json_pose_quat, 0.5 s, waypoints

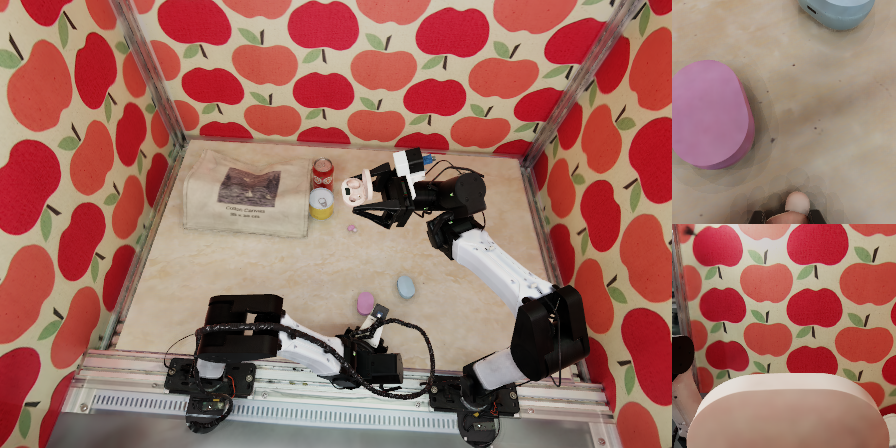R 249 -2 403, -18 97 17, 98 18 1, 59. L 120 -62 14, 68 -25 -68, -39 -92 -5, 20. Camera -182 24 974, 54 1 -84, 6 -100 2
{"right": {"position": [0.249, -0.002, 0.403], "rotation": [0.583, -0.410, -0.499, -0.492], "gripper": 0.059}, "left": {"position": [0.120, -0.062, 0.014], "rotation": [0.055, 0.897, -0.193, 0.393], "gripper": 0.020}}

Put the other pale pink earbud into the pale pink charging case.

{"right": {"gripper": 0.044}, "left": {"position": [0.124, -0.027, 0.108], "rotation": [-0.100, 0.771, -0.506, 0.374], "gripper": 0.016}}
